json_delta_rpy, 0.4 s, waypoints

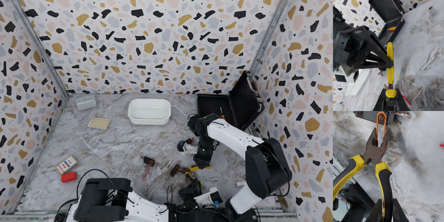R 193 -196 100, -23 -1 -97, 88 -43 -20, 14. L 115 -162 112, 89 -40 -24, -43 -51 -75, 14. Camera -145 -12 855, 66 -4 -75, -3 -100 3

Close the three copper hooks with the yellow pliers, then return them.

{"right": {"position": {"x": -10.2, "y": 2.9, "z": 5.7}, "rotation": {"roll": -3.8, "pitch": -5.0, "yaw": -7.7}, "grip": 0.00}, "left": {"position": {"x": 7.2, "y": -9.2, "z": 1.9}, "rotation": {"roll": 3.7, "pitch": 3.9, "yaw": 5.4}, "grip": 0.00}}
